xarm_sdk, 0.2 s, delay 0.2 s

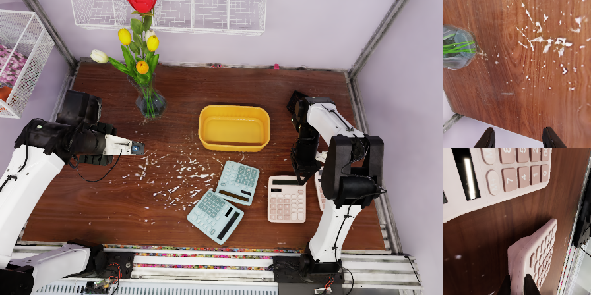R 254 -294 62, -57 -3 -82, -82 0 57, 14. L 293 263 190, 39 0 -92, -91 10 -39, 44. Camera -19 -35 840, 44 -1 -90, 2 -100 2
right.set_servo_cartesian([254.0, -293.9, 62.5, 145.5, -1.4, -88.8])
right.set_gripper_position(127)
left.set_servo_cartesian([293.1, 263.0, 190.3, -156.9, 2.3, -95.4])
left.set_gripper_position(409)

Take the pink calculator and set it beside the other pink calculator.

right.set_servo_cartesian([269.8, -288.4, 40.8, 148.0, 0.0, -89.8])
right.set_gripper_position(428)
left.set_servo_cartesian([292.9, 263.3, 189.8, -157.0, 2.4, -95.4])
left.set_gripper_position(424)
